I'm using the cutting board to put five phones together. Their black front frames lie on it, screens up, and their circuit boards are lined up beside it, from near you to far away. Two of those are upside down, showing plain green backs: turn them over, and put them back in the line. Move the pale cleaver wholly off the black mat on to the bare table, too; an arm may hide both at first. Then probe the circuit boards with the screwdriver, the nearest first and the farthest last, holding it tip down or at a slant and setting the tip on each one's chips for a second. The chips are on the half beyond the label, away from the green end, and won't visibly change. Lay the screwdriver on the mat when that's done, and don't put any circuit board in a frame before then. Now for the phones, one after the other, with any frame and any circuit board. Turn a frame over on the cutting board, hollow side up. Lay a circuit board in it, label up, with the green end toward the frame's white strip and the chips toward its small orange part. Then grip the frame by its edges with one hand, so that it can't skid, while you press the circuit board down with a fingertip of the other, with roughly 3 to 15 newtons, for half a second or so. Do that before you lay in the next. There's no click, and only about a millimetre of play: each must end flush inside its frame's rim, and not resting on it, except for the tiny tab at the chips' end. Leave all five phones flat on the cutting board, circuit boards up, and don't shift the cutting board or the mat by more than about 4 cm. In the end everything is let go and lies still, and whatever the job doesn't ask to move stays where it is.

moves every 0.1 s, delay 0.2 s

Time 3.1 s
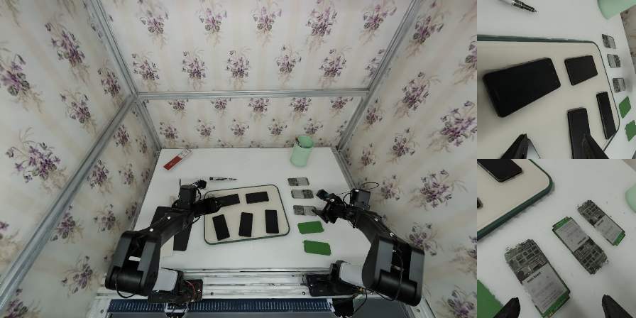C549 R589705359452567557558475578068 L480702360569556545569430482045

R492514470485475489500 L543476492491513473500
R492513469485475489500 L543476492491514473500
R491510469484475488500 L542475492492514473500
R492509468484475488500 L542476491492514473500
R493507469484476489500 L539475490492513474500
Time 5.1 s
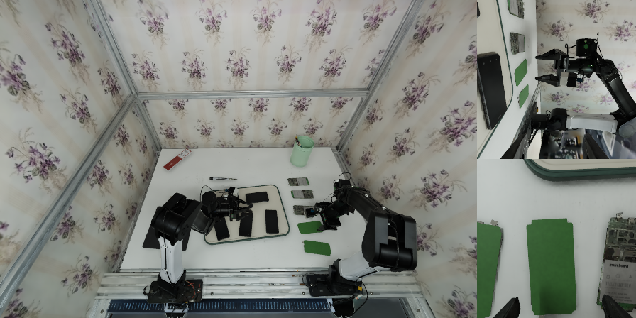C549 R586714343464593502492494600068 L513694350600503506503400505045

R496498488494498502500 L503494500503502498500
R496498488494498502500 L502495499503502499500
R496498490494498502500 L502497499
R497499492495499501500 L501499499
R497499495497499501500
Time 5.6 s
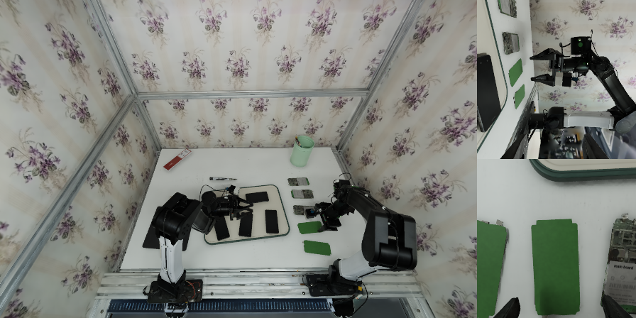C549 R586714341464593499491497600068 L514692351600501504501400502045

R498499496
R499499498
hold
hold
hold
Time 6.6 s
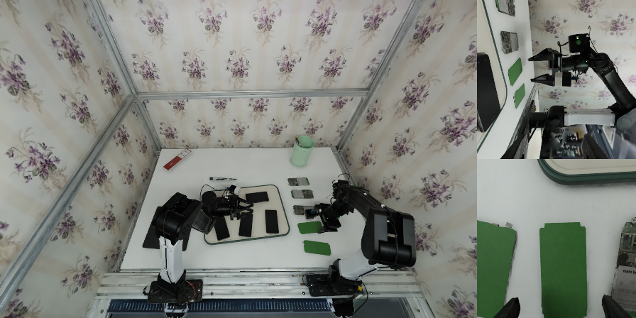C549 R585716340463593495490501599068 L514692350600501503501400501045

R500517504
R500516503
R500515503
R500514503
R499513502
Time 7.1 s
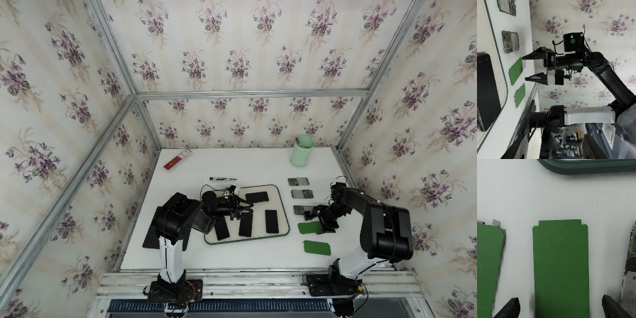C549 R586720341463593496490501599068 L514692350600501503501400502045

R499512501
R499509500
R499508499
R499506499
R499506498
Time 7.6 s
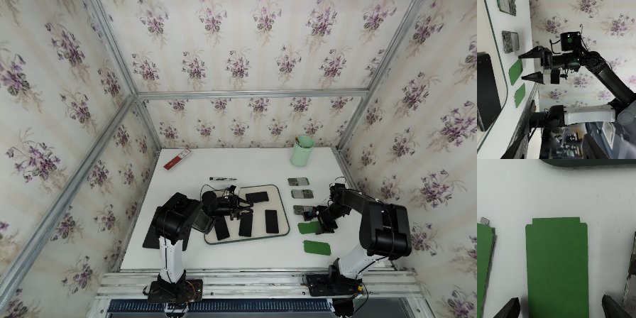C549 R586723342463593496490500599068 L514692350600501503501400502045

R499505499
R499506499
R499505499500500500495
R499503499500500500495
R499501500500500500492
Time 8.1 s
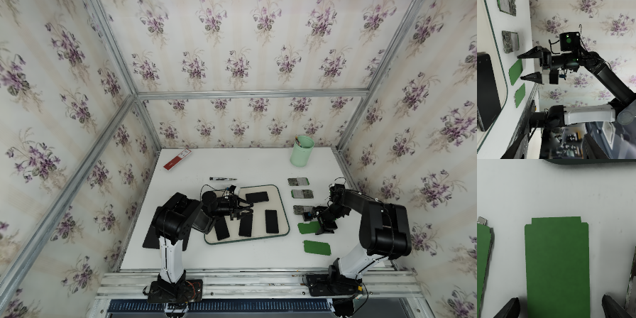C549 R586724342463593496490500599066 L514692350600501503501400502045

R500500500500500500492
R500500500500500500492
R501500500500501500492
R501500500500500500492
R501500500500500500492
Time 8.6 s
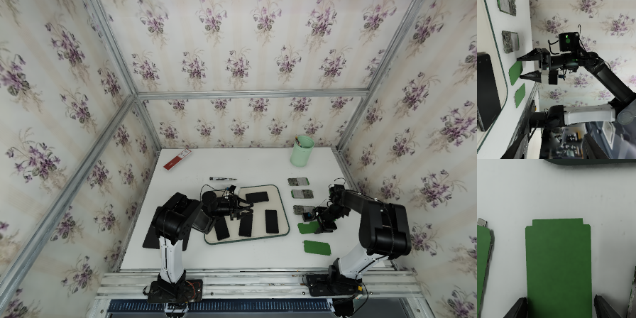C549 R585724342463593496490500599052 L514692350600501503501400502045

R501500500500500500492
R501500500500500500495
R501501500500500500495
R501500500500500500506
R501500500
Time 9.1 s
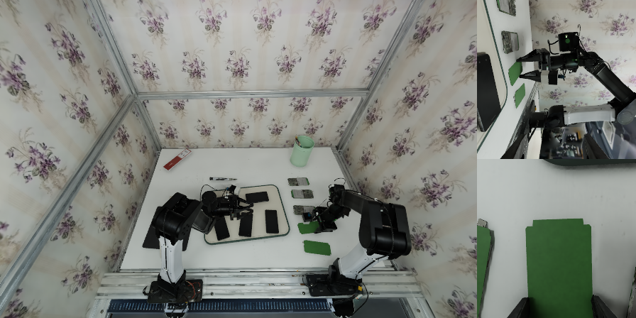C549 R585724342463593496490500599050 L514692350600501503501400501045

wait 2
R500493500
R500485500
R500466500
R501448501
R496444502
R490451498
R475466494496502500500
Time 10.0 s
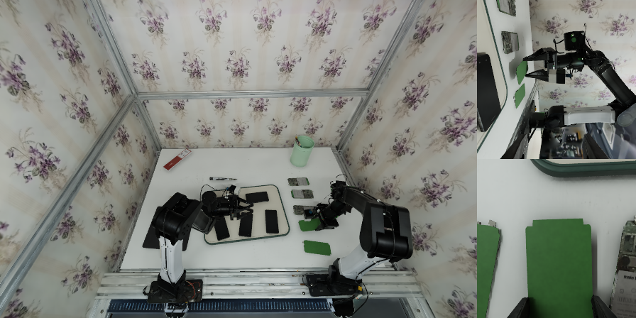C549 R586714345463593499489497599050 L514692350600501504501400501045

R463473495495503501500
R464477499497504501500
R464476503499507501500
R462474507500508501500
R457473508500508502500
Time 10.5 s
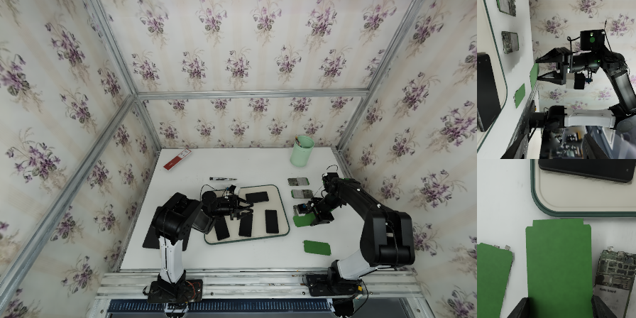C549 R576707344464593494486501599050 L514692350600501504501400501045

R468476508501507502500
R469477507501508502500
R466477508500508502500
R458475510501507502500
R468479509501506502500
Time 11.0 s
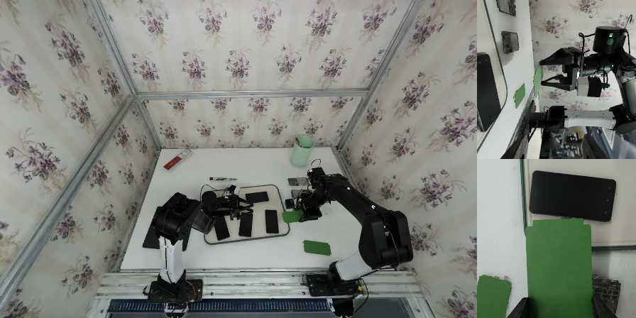C549 R561701346464593495489501599050 L514692350600501504501400501045

R473484507499507502500
R475486507499507502500
R473485508500506502500
R475485507501505502500
R480486508501505501500
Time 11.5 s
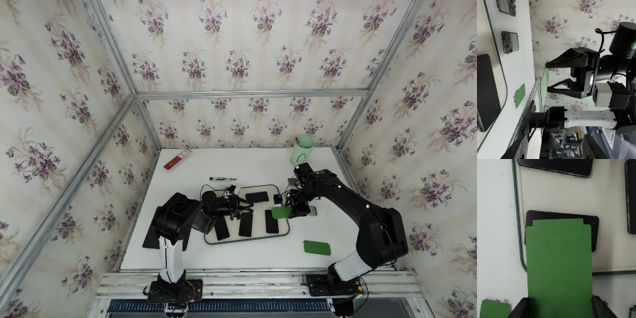C549 R551697348463593496492501600050 L514692350600501504501400501045

R483487508501504501500
R488489507501504501500
R490490505501503501500
R490490505501503501500
R488489505501503501500
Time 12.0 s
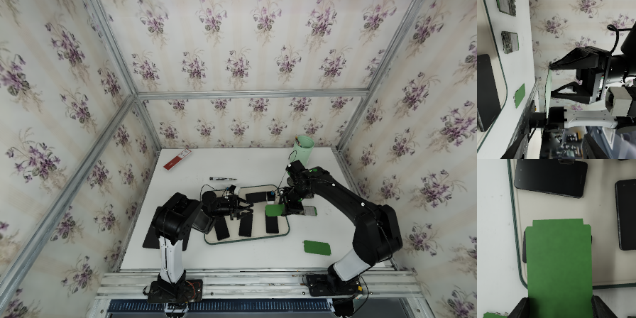C549 R545695349463593497494501600050 L514692350600501504501400501045

R488489505502503501500
R489489505502503501500
R491490505
R493491506
R495492505
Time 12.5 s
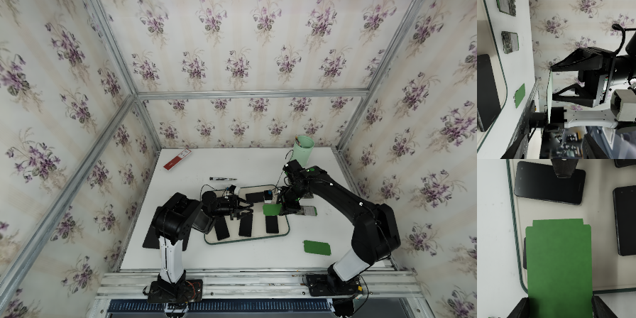C549 R542694350462593497495502600050 L514692350600501504501400501045

R496492505
R496492505
R496492505
R497493504
R498495503
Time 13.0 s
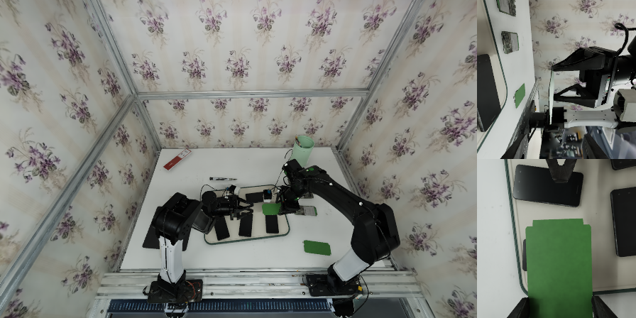C549 R541693350462592497496501600050 L514692350600501504501400501045

R499497501
hold
hold
hold
hold
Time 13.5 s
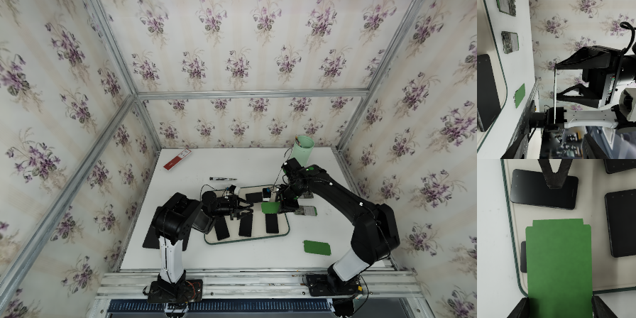C549 R540692351462592499497500600050 L514692350600501504501400501045

L505500500
L509500500
L518500500
L522502501
L522504502
L517509503496499501500
L513513504495498502500
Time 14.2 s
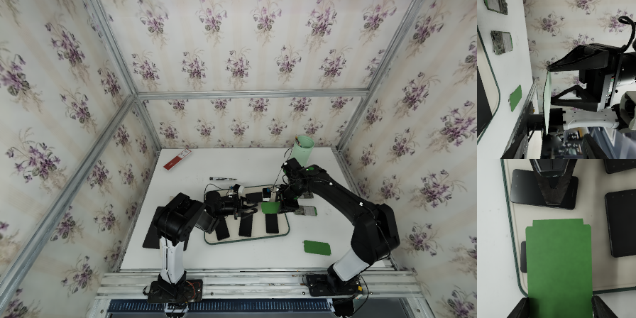C549 R540692351462592499497500600050 L520690350600499502499400498045

L511516504494498502500
L511516503495499503500
L511515502495499503500
L510515502495499502500
L509515502496499502500
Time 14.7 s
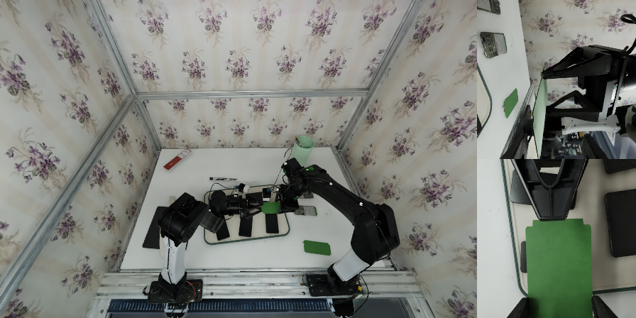C549 R540692351462592499497500600050 L525689350600499502499400498045

L507516502496499503500
L505514502496499502500
L503513502496499502500
L502514502496500502500
L502514501497500502500
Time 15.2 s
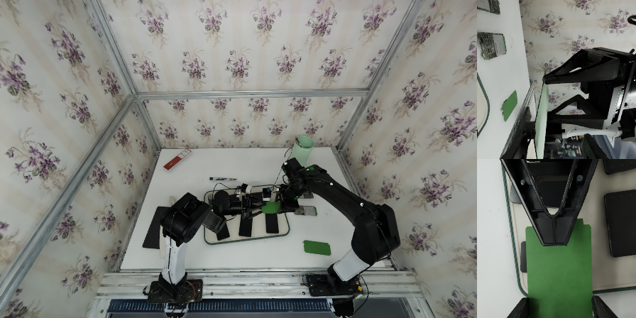C549 R540692351462592499497500600050 L527689350600499503499400499045

L502514501497500502500
L501512500497500502500
L501507500
L500502500499500501495
L500501500500500501495
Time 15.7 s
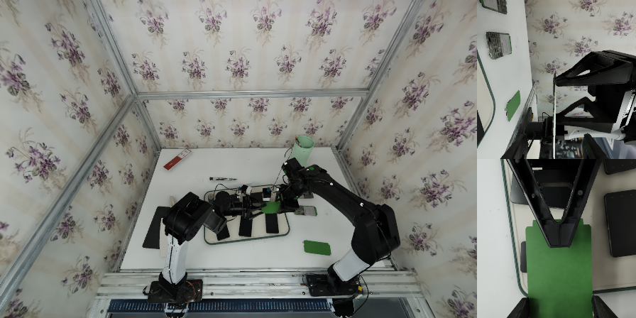C549 R540692351462592499497500600050 L528692350600500503500400501045

L500501500500500500492
L500500500500500500492
L500499500501500500492
L500499500501500500492
L500499500501500500492
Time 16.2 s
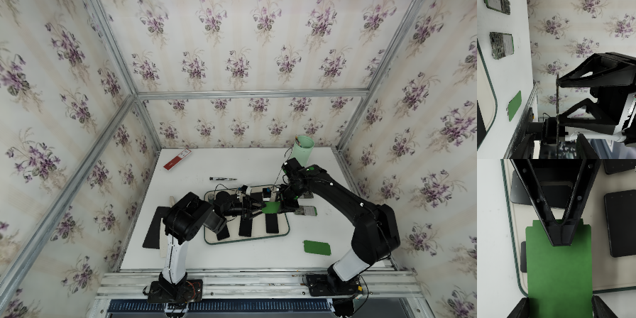C549 R540692351462592499497500600050 L528693351600501504501400502032

L500499500501500500492
L500499500501500500492
L500499500501500500492
L500499500500500500492
L500499500500500500493
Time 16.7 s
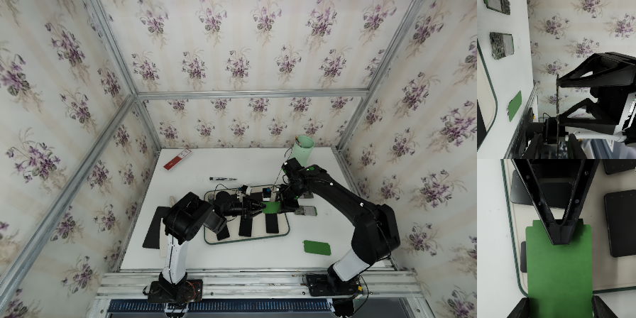C549 R540692351462592499497500600050 L528693351600501504501400502017

L500499500500500500494
L500499500500500500495
L500499500500500500495
hold
hold
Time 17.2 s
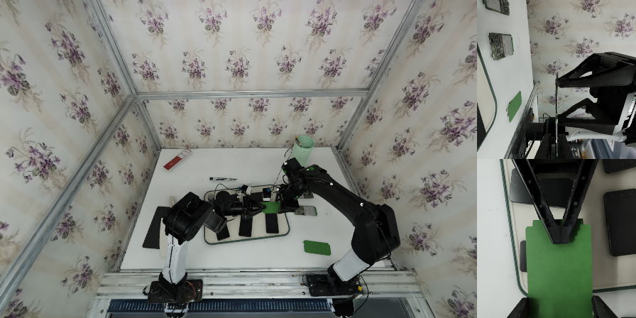C549 R541692351462593499498500600050 L528692351600501504501400501002

hold
hold
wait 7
R500500500499500500540
R500500500499500500540
R501501501500500499524
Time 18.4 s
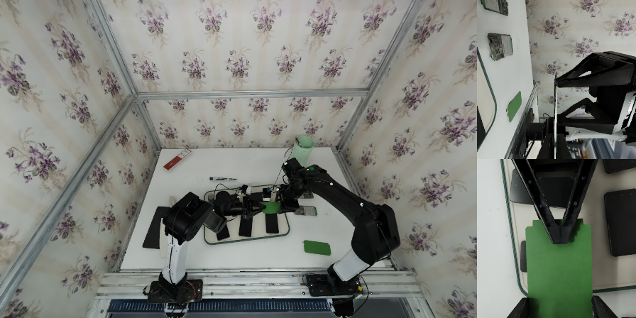C549 R541692351462592499497500600058 L528693351600501504501400501002

R502502501 L500496501503500498500
R503503500 L501495500503500498500
R503503500 L501495500503500498500
R503503500 L500495501503500498500
R503503500 L500496500503500499500
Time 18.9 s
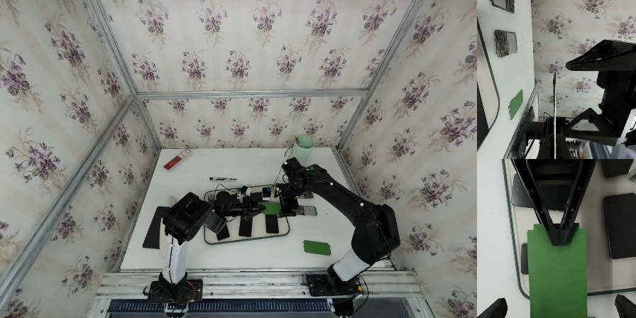C549 R540691351461592499497500600090 L528694351600503504502400504002

R502503500 L500497500513500499500
R502503500 L500499500524500500500
R502502500 L500499500545500502500
R501502499 L500501500561500503500
L500502500572500504500
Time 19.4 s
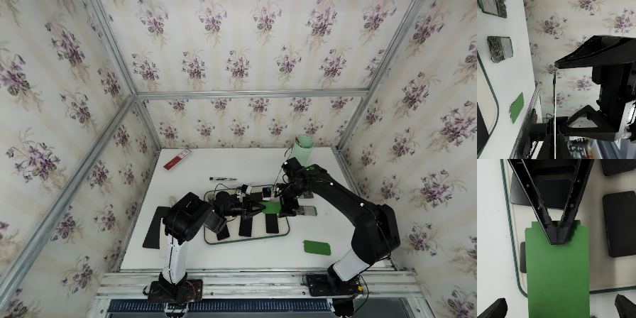C549 R540691351462592499497500600090 L528692351600501504501400491002

L500502500578500504500
L500502500581500504500
L500502500582500504500
L500502500583500504500
L500502499583500504500
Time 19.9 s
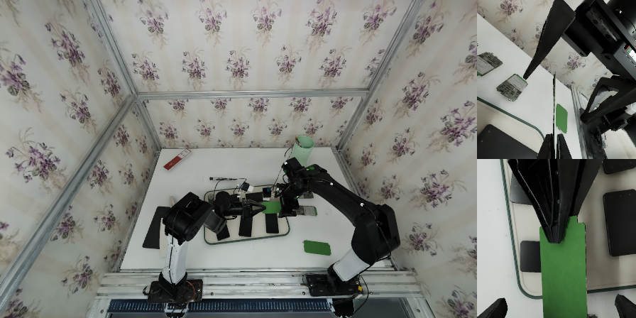C549 R541692351462593499498500600090 L528692351600501504504448415002

L500503499583500504500
L500503499583500504500
L500504499583500504500
L500505499583500505500
L500506499582500505500
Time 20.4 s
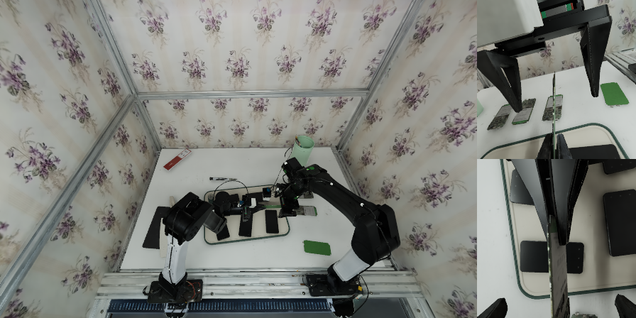C549 R541692351462593499498500600090 L528691351600500504504543410002

L500507499582500505500
L500507500570500505500
L501507500558500504500
L501507500537500503500
L501507500521500503500
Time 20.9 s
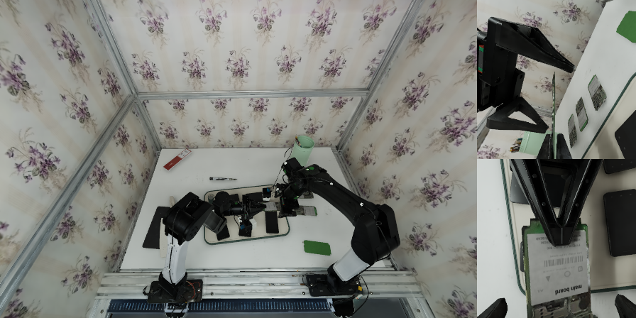C549 R541692351462593499497500600090 L528691350600499504501598480002

L500507500510500502500
L500508500504500502500
L500508500
L500508500
L500508501
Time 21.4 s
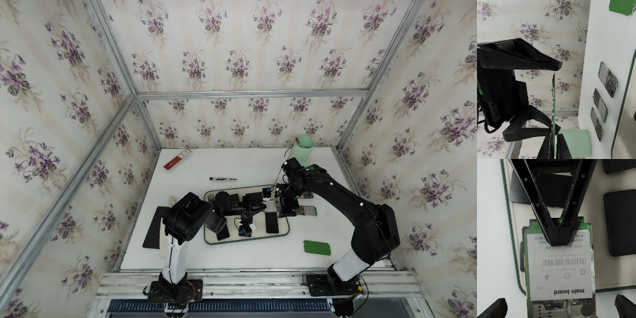C549 R541692351462593499497500600090 L528691350600499504501600501002

L500508500497500502500
L500507500497500502500
L500506500497500501500
L500504500
L500502500
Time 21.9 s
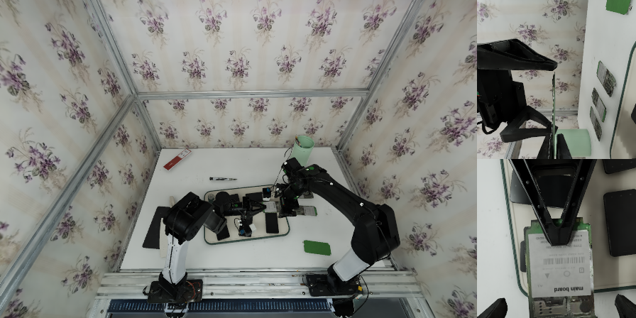C549 R541692351462593499497500600090 L528692350600500504500600501002

hold
hold
hold
hold
hold
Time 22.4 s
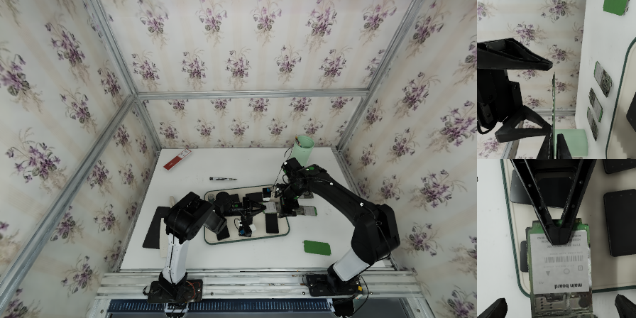C549 R541692351462593499497500600090 L528693350600501504499600499002

R500503501500499501495
R501506501500498501495
R500506502500497501492
R500503504501498501492
R499500505502498502492
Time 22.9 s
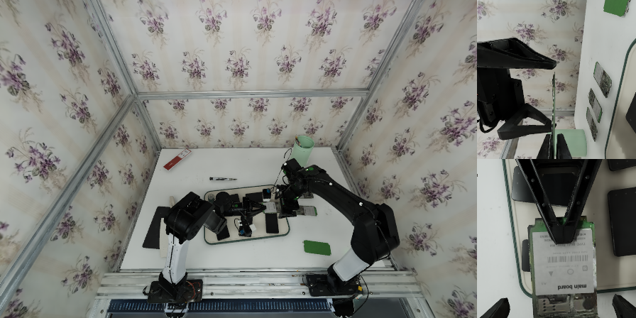C549 R541694350463593497496502600083 L528693350600501504499600498002

R499498505502499502500
R499498504
R499498504502500502492
R499498504502500502495
R499498503502500502492
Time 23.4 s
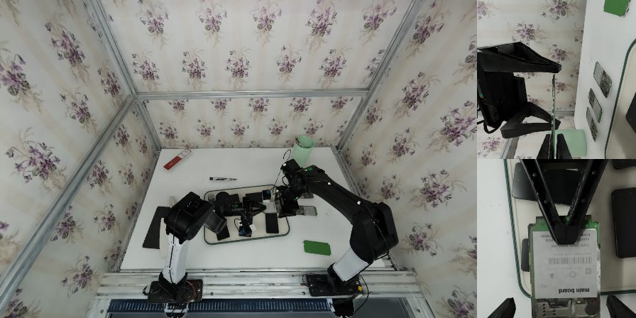C549 R541694350463593497495502600074 L528693350600501504499600498002

R499498502501500501492
R500498501501500501492
R500498501501500500492
R501498501500500500492
R501498501500500500492
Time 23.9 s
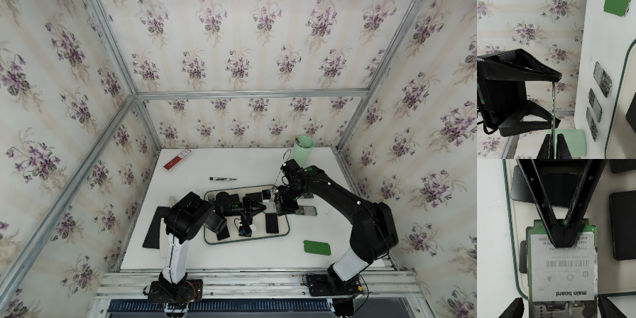C549 R540694351462593497494500600060 L528693350600501504499600498002

R501498501500500500492
R501498500500500500492
R501498500500500500492
R501498500500500500495
R501498500500500500495
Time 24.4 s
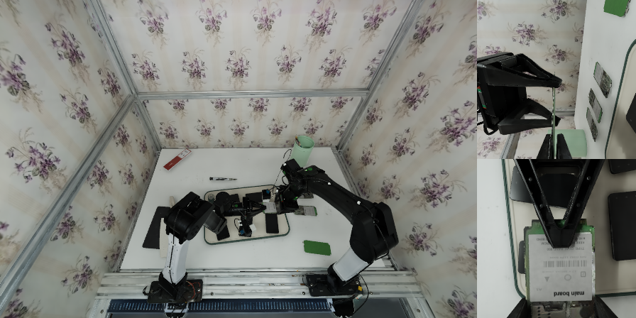C549 R540694351462592498494500600050 L528693350600501504499600498002

R501498500500500500506
R500498499
R500498500
hold
L500500500500500500540
L500500500500500500540
L500501500500500501528
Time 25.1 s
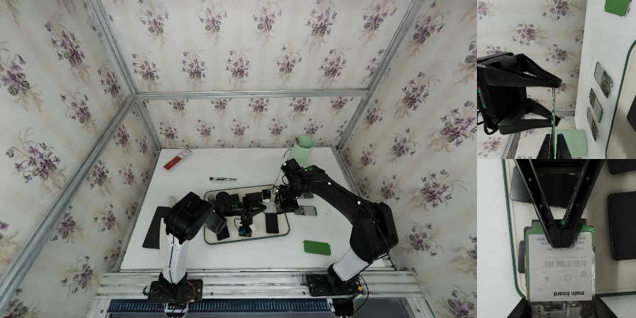C549 R540694351462592498494500600050 L528693350600500504500600498009

hold
R499500501
R499499501 L500503500
R499500501 L500504500
R499500501 L500503500
